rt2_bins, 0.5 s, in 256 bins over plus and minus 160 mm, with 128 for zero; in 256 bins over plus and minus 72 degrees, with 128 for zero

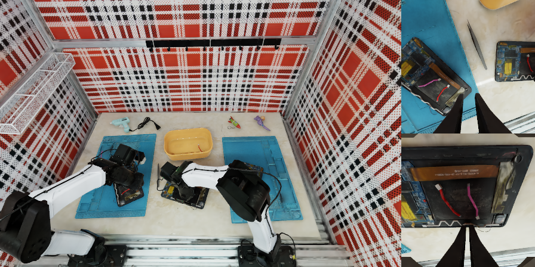R 202 -14 22, 0 1 -100, -30 -95 -1, 5. L 261 194 80, 26 -16 -95, -30 -95 8, 20. Camera -135 -86 873, 65 2 -76, 1 -100 -2

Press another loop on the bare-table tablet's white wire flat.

0 127 127 140 131 125 128 242 128 128 128 128 128 128 194
